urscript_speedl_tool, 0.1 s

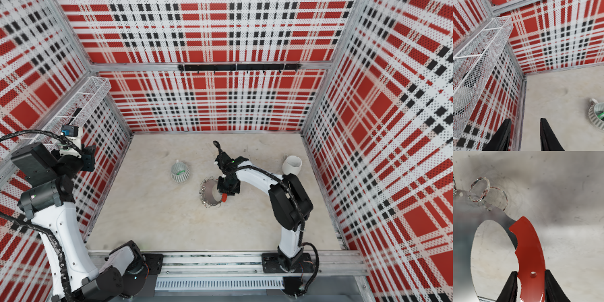R -14 806 405, -24 97 1, 96 24 -11, 29. L -475 470 408, -14 32 94, 96 26 6, 32. Camera 875, -1 77 64, 100 1 0

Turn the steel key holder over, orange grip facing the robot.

speedl(in_tool([0.004, -0.023, -0.026, 0.20, -0.21, 0.17]), a=5) # right
rq_move(255) # right
speedl(in_tool([-0.053, 0.126, 0.009, -0.32, 0.22, 0.16]), a=5) # left
rq_move(160) # left
